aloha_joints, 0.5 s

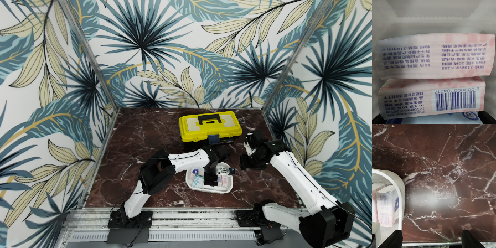R joints 14 67 59 -72 3 15, 206 -263 154, 16 0 -99, -1 -100 0, 60. L joints -62 122 93 -50 7 36, 195 -102 45, -4 -23 -97, -99 14 1, 88. Camera -109 59 880, 63 -2 -78, -1 -100 2
[-1.079, 2.137, 1.630, -0.873, 0.130, 0.621, 0.98, 0.245, 1.163, 1.027, -1.262, 0.058, 0.259, 0.67]

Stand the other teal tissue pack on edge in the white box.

[-1.022, 1.913, 1.571, -0.877, 0.244, 0.697, 0.98, 0.297, 1.181, 1.028, -1.256, 0.066, 0.374, 0.67]
